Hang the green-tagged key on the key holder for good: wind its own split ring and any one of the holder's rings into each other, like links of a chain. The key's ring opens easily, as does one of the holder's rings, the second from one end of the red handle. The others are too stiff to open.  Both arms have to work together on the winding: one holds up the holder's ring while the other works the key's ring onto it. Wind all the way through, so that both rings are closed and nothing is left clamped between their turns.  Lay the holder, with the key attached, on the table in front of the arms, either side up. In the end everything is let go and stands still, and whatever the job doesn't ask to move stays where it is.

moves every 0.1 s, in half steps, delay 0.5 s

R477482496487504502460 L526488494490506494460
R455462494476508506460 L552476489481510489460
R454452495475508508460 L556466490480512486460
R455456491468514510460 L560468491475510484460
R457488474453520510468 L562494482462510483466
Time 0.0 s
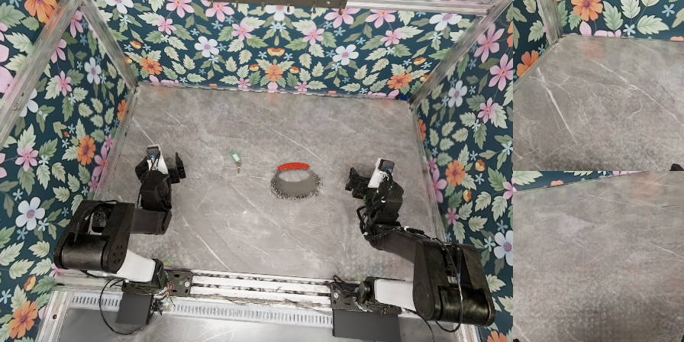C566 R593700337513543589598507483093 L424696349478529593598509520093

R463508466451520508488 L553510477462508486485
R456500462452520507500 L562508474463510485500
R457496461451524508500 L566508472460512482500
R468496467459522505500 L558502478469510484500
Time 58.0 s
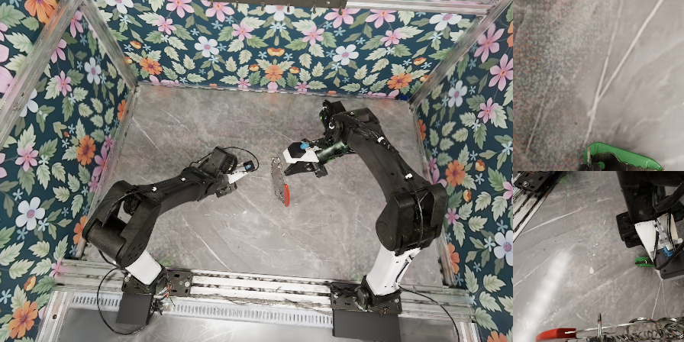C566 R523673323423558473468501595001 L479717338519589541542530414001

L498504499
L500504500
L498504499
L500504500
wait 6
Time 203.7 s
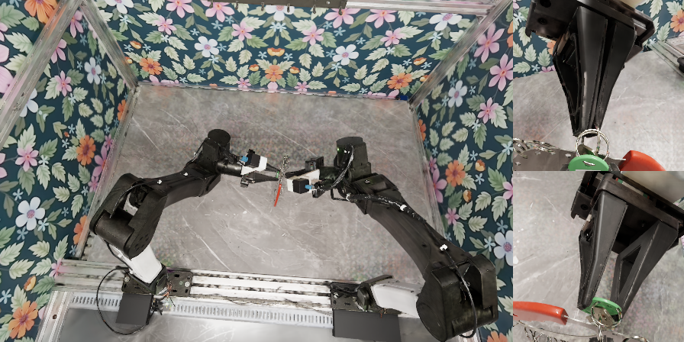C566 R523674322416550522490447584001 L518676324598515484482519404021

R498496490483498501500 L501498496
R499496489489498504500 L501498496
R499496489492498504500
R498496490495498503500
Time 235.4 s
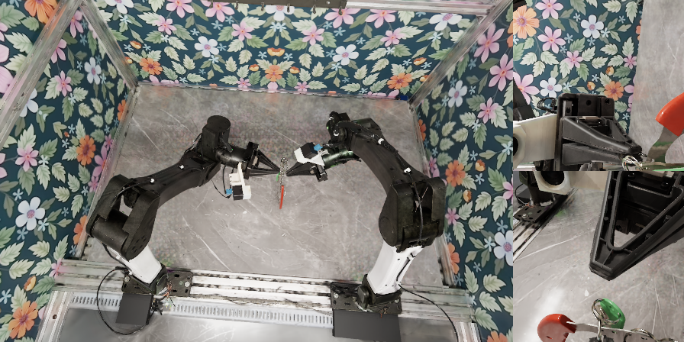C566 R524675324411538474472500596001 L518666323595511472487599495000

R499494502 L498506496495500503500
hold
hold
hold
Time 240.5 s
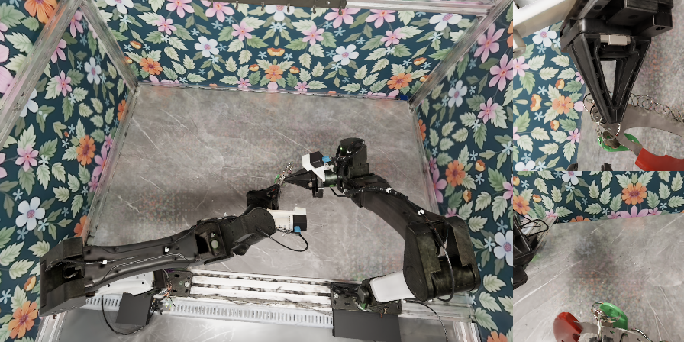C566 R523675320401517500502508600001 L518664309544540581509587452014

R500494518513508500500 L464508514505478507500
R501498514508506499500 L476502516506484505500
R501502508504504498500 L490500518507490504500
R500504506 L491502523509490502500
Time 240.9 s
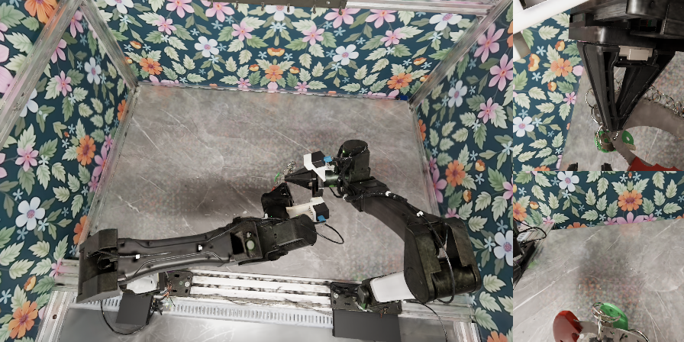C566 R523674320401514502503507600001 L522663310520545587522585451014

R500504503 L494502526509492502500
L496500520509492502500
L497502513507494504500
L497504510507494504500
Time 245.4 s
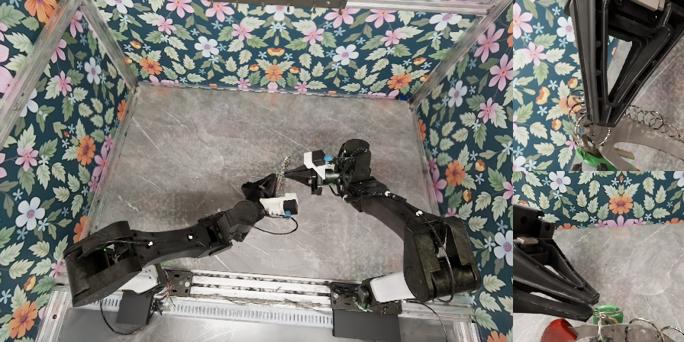C566 R523673323401515506506502600001 L515673322552519583531587461009

hold
hold
hold
hold
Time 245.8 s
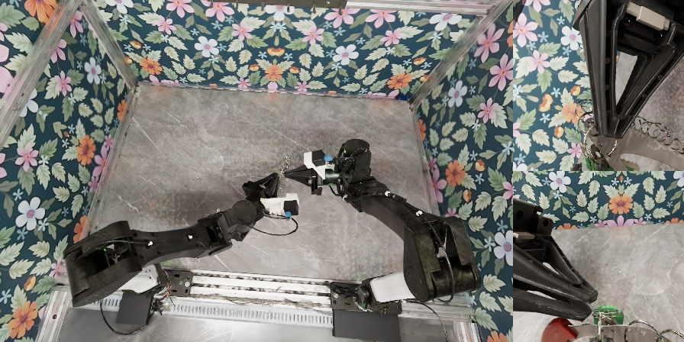C566 R523673323401515506506502600001 L517671321555516582532587462009

hold
hold
L497504500
L498506499
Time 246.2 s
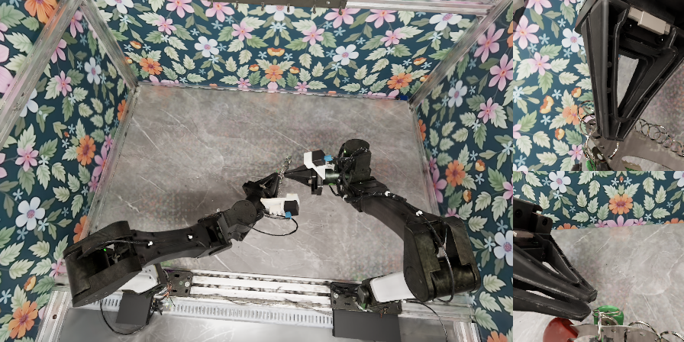C566 R523673323401515506506502600001 L517671321555516582532587462009

L498506499
L498506499
L500506500
L500506500
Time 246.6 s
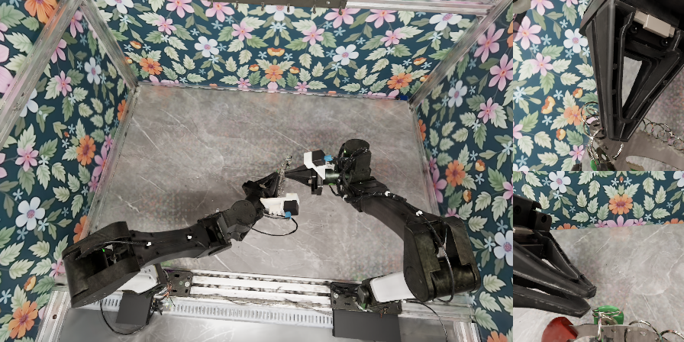C566 R523673323401515506506502600001 L517670321555515582533587462009

L498506499
L498506499
L498506499
L500506500
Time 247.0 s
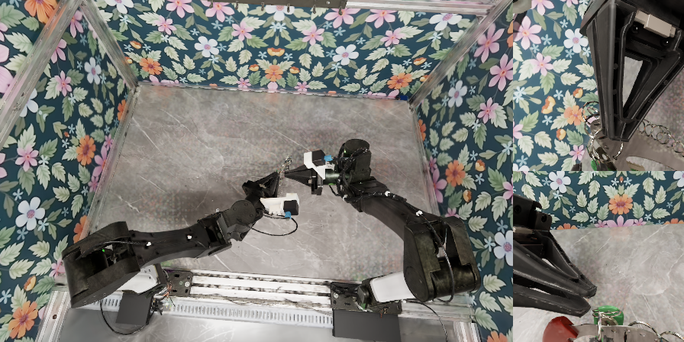C566 R523673323401515506506502600001 L517670321555515582533587462009

L500504500
hold
hold
hold
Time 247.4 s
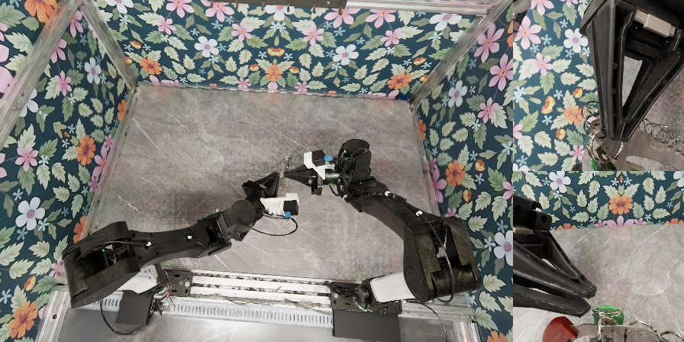C566 R523673323401515506506502600001 L517670321555515582533587462009

hold
L498502496
L495500493
L498500490501486493500
L499496489501474483500
L502494488502462476500
L501496493503456471500
L497488500504450467500
L496478502505448463500
L496472502505448460500
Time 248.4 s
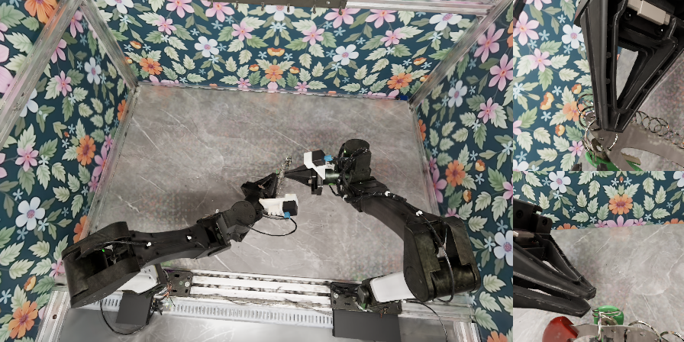C566 R523673323401515506506502600001 L516671320552515584534586463009

L494474498505448460500
L493480505505460470500
L492486512502474479500
L494488513502484486500
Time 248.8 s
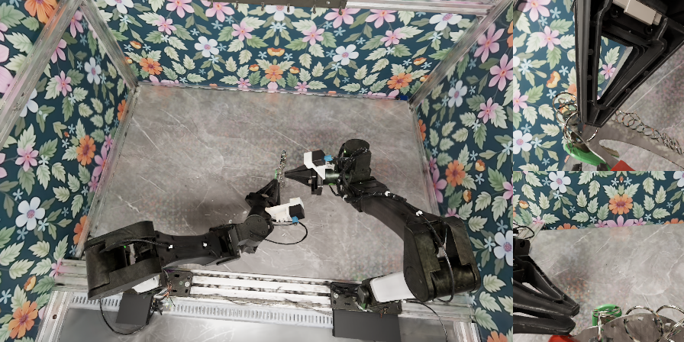C566 R523673323401515506506502600001 L517674318536512593547584471009

L502490513502490488500
L506490518502494491500
L507494516502494494500
L507496514502496494500
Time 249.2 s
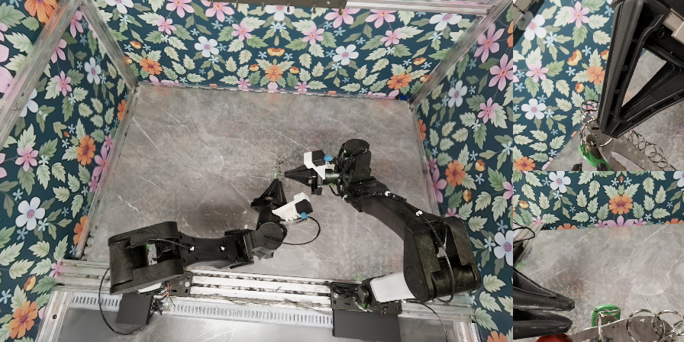C566 R523673323401515506506502600001 L517672318520506598561577483009

L511496509
L510494506
L510496506
L512494505
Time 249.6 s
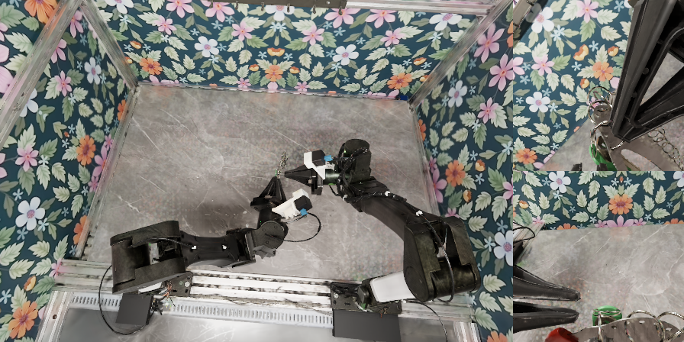C566 R523673323401515506506502600001 L516671320517505598563576485009

L512496505
L507496504
L503498503
hold
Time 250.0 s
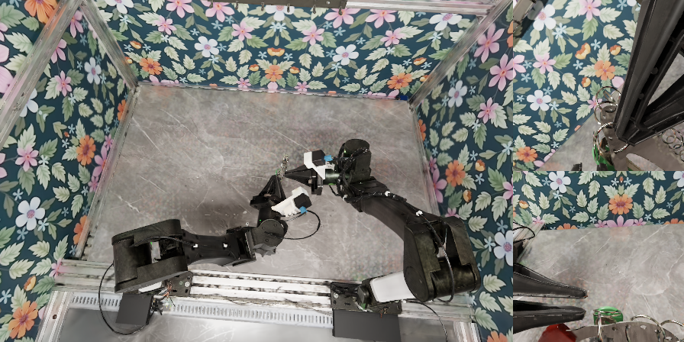C566 R523673323401515506506502600001 L516672320516505599564575486009

hold
hold
hold
hold
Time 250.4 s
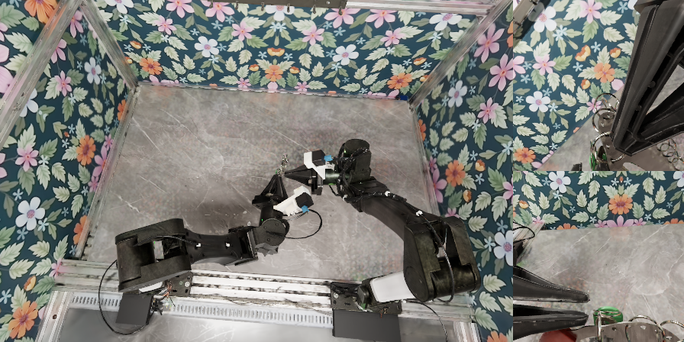C566 R523673323401515506506502600001 L517671321516504599565574486009

hold
hold
hold
hold
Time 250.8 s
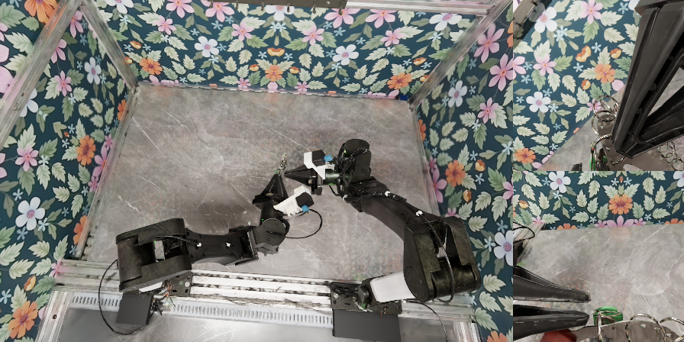C566 R523673323401515506506502600001 L517671321516504599565574487009

hold
hold
hold
hold
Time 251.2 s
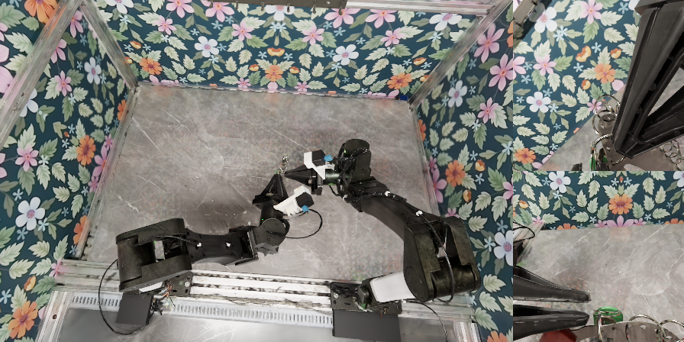C566 R523673323401515506506502600001 L517671321516504599565574487009

hold
hold
hold
hold
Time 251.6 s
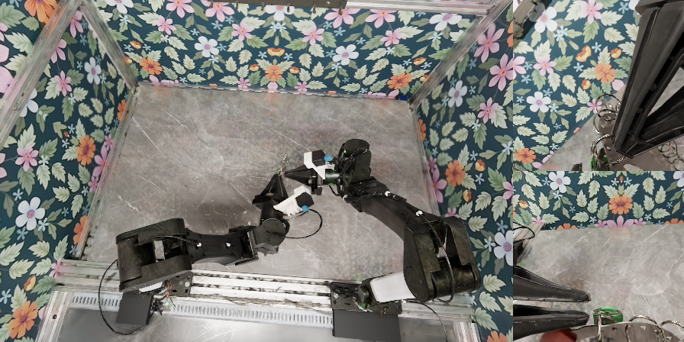C566 R523673323401515506506502600001 L517671321516504599565574487009

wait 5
L500500503
L502502507
L504502508
L504502508
L505500504
L503500503
L504500501
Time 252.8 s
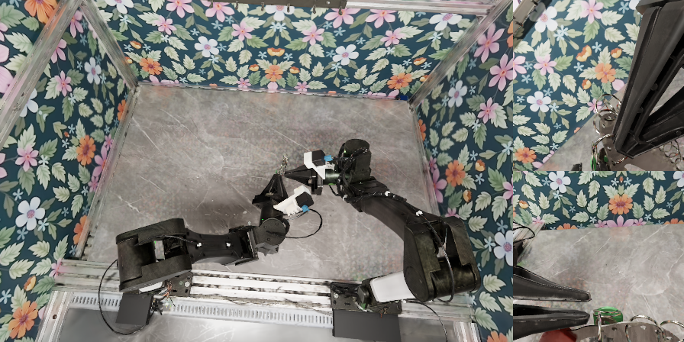C566 R523673323401515506506502600001 L517671321515504599566574487009

L504500501
L504500501
L504500501499502502495
L503500503499502502495
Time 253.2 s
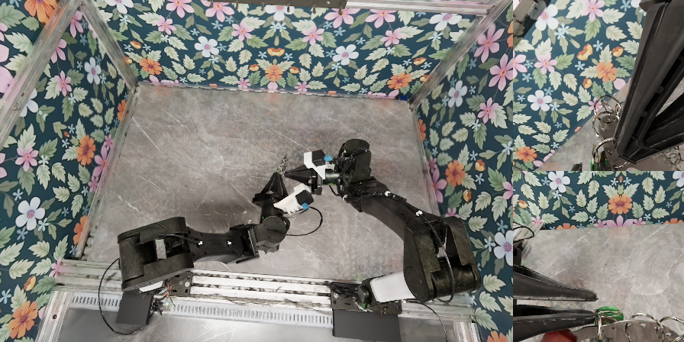C566 R523673323401515506507502600001 L517671322515504599566574488009

L502500501499502502495
hold
hold
hold
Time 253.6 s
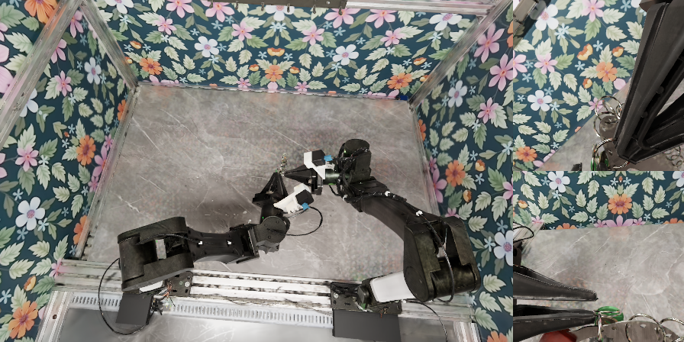C566 R523673323401515506507502600001 L517671322515504599566574487005

L497500500498500499508
hold
hold
L498494499
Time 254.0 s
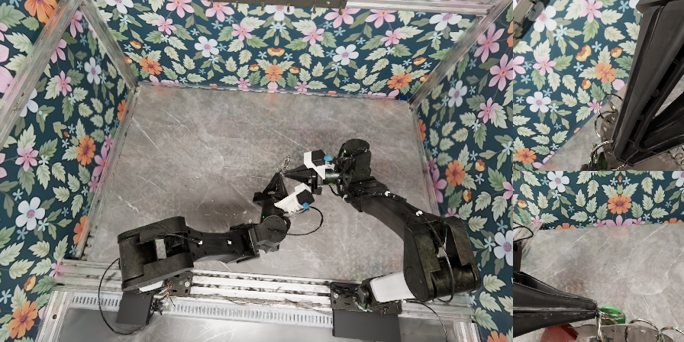C566 R523673323401515507507502600001 L517671322515504599565575487000

L498494499
L498494499
L498494499
L498492499
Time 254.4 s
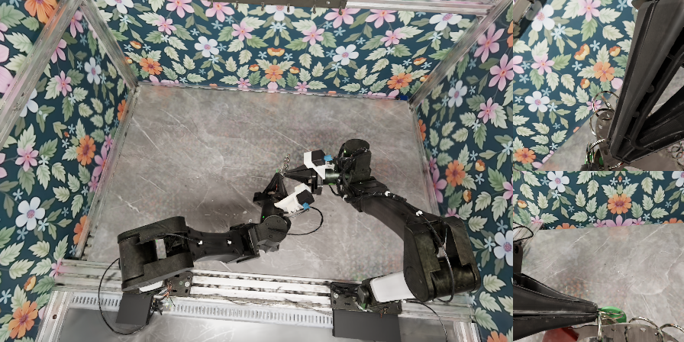C566 R523673323401515507507502600001 L517672322515505599564575486000

L500494500
L500496500
hold
hold
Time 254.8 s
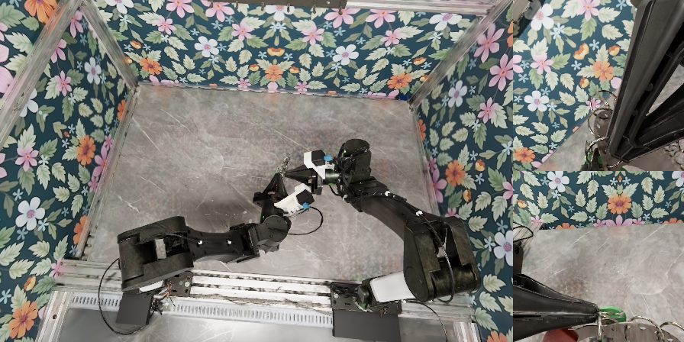C566 R523673323401515507507502600001 L517672322516505599564575486000

hold
L500498494501500498514
L500496487501500498510
L500498487
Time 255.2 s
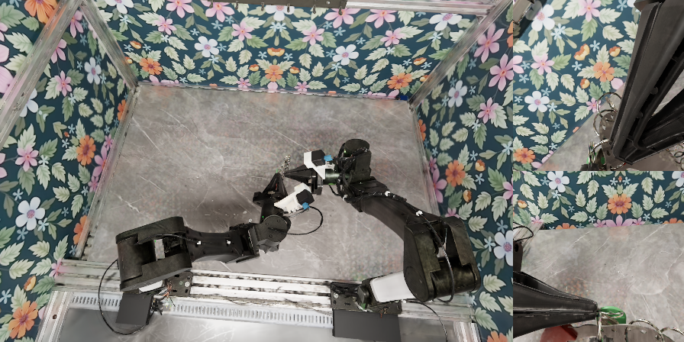C566 R523673323401515507507502600001 L517671322516505599565575486000

L501496483
L500496482
L502496486
L502496491
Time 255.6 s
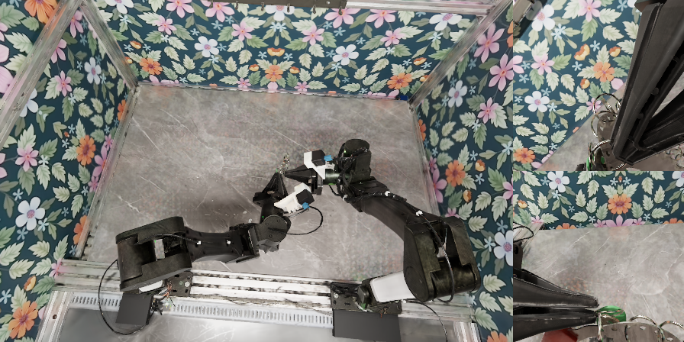C566 R523673322401514506506502600001 L517671322516505599565575486011

L501498496
L501498498
hold
L504498495
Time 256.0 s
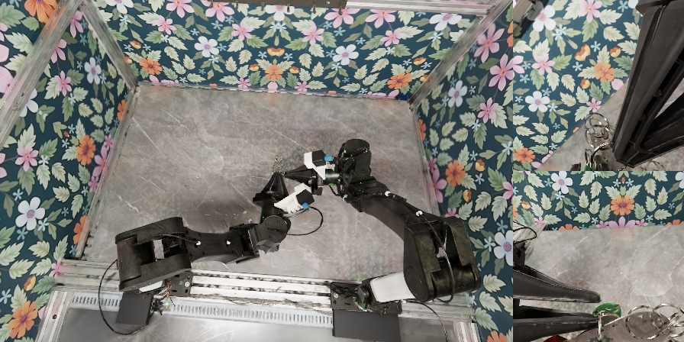C566 R523673322401514505505502600001 L518671322516505599565574486011

L505498494
L505498494
L504498495
hold
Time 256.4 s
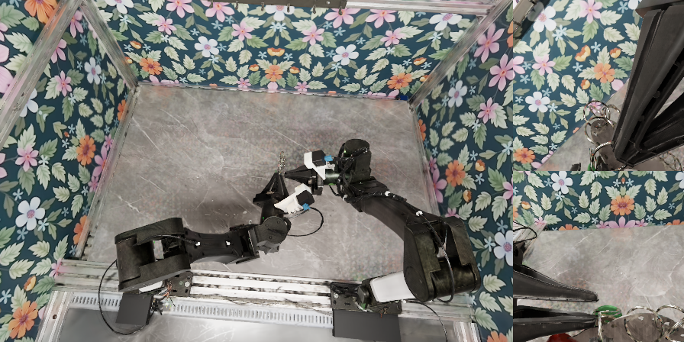C566 R523673322401514505505502600001 L517671322516505599565574486011

hold
hold
hold
hold
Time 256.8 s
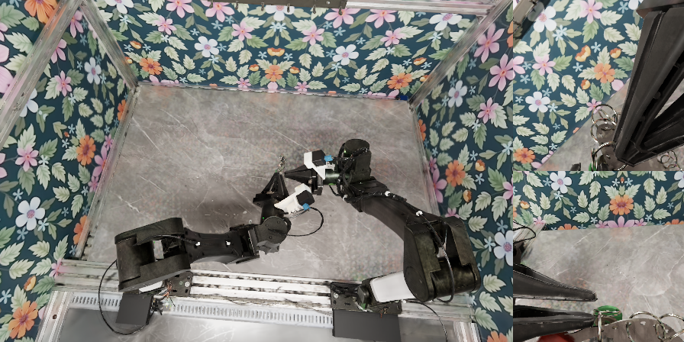C566 R523673323401514506506502600001 L518670322516504599566574486011

hold
hold
hold
hold
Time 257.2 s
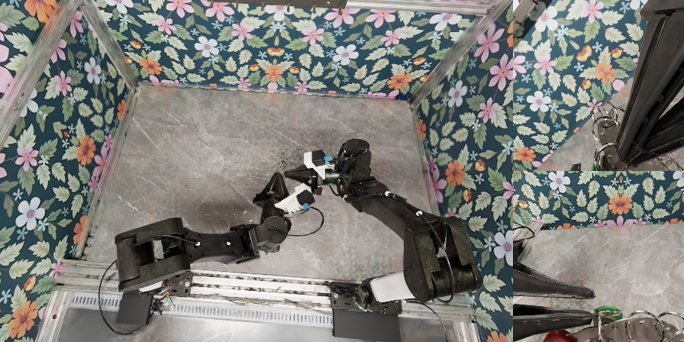C566 R523673323401515506507502600001 L518670321515504599566574487011

hold
hold
hold
hold
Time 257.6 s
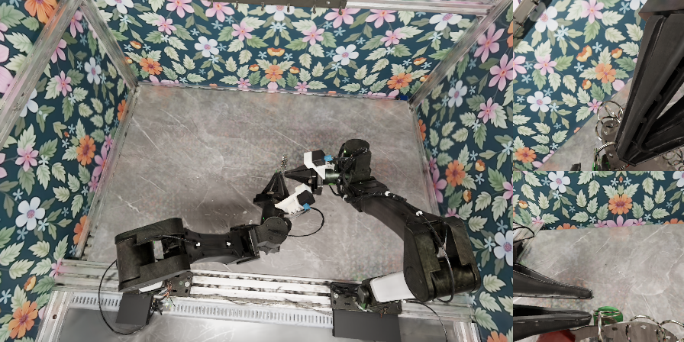C566 R523673323401515506507502600001 L518670321515504599566574487011

hold
hold
hold
hold
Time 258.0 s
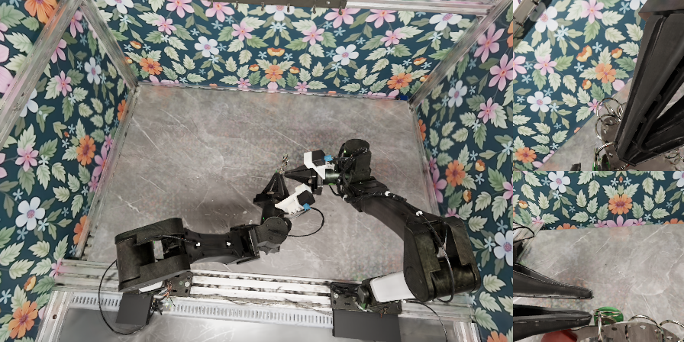C566 R523673323401515506507502600001 L518670321515504599566574487011

hold
hold
hold
hold
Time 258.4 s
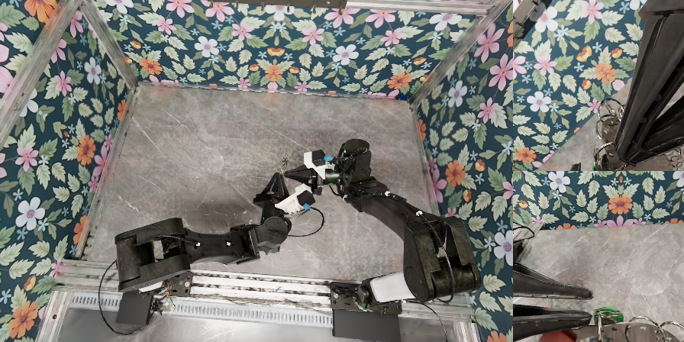C566 R523673323401515506507502600001 L518670321515504599566574487011

hold
L500502503
L500502506
L501504508
L502504510
L502504507
L503506505
L500508506
L500506506
L500506506
L500506506
L499504504
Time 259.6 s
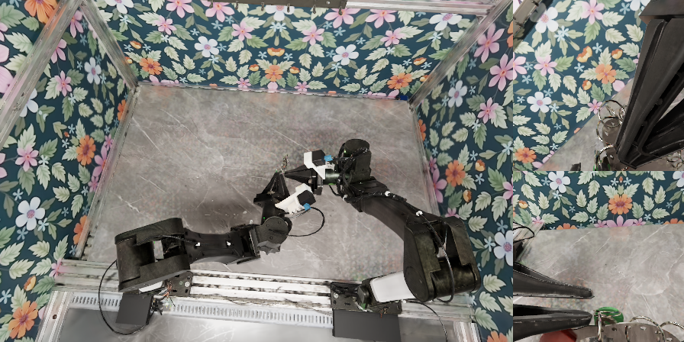C566 R523673323401515506507502600001 L518670321515504599566574487010

hold
hold
hold
hold
hold
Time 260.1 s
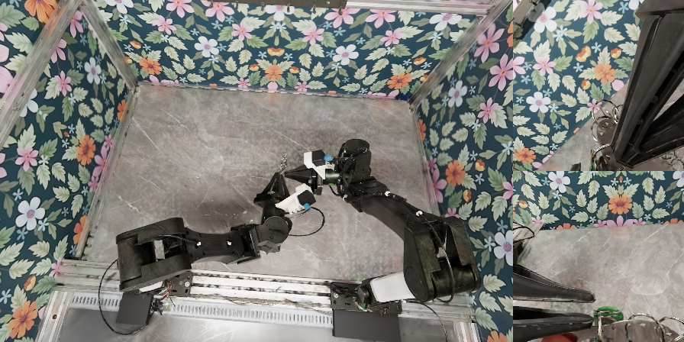C566 R523673323401515506507502600001 L518671322515505599565575486010

hold
hold
hold
hold
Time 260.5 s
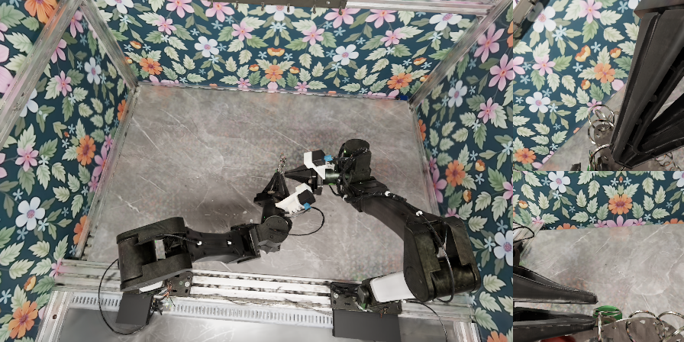C566 R523673323401515506507502600001 L518671322515505599565575486010

hold
hold
hold
hold
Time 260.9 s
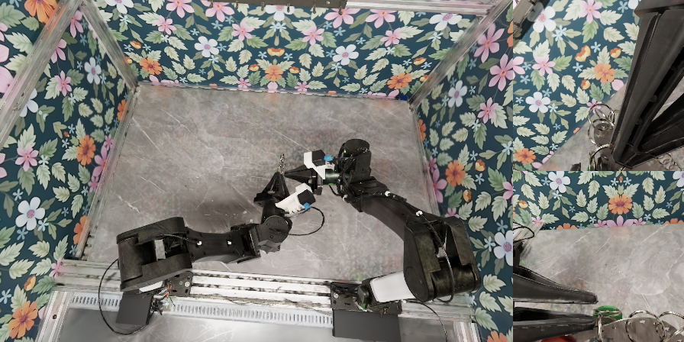C566 R523673323401515506507502600001 L518671322515504599565574486010

L500500503
L502498504
L500498503500500500495
L502498501500500500495
L502498501500498500495
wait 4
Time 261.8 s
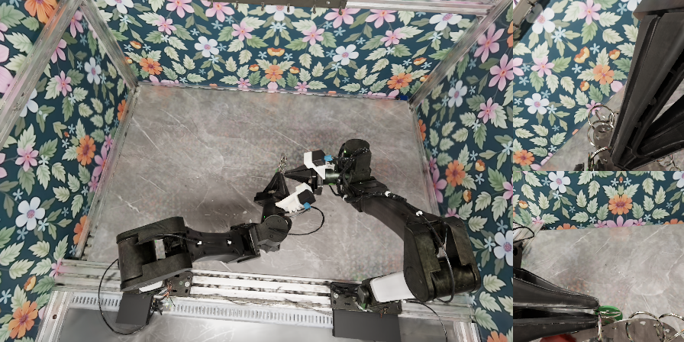C566 R523673323401515506506502600001 L518671322517505598565574485003

L499498502500498500508
hold
hold
hold
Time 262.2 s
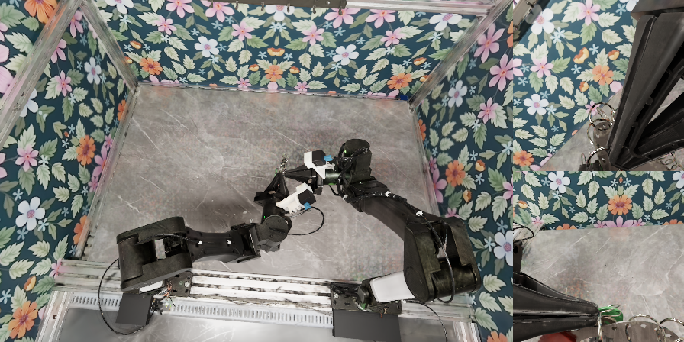C566 R523673323401515506507502600001 L519671322517505598565575486001

hold
hold
hold
hold
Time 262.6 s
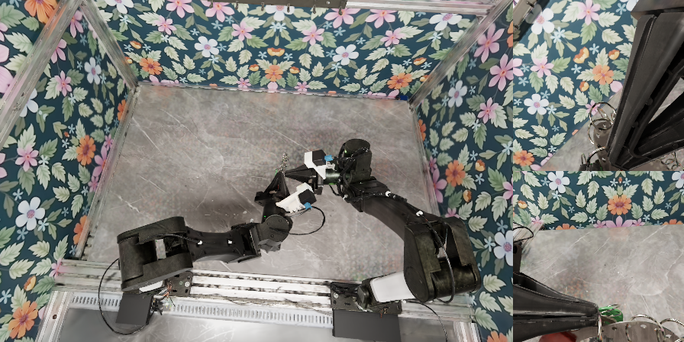C566 R523673323401515507507502600001 L519671322516505599565575486001

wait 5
L497498500506512505500
L497498497511524512500
L497498497514536514500
L497498497516542519500
L498496496516544519500
L497494495516544519500
L497494495516546519500
L498494493514546517500
L498494493514546517500
